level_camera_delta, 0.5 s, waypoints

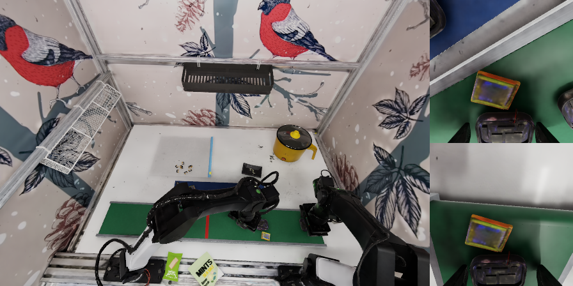R 376 766 240, 0 100 -1, 4 -1 -100, 64. L 121 769 251, 0 100 0, 85 0 -53, 63. Camera 809, 1 75 66, 100 -1 0

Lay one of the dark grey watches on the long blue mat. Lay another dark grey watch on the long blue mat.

R498500503501499500501 L501500499500499500501
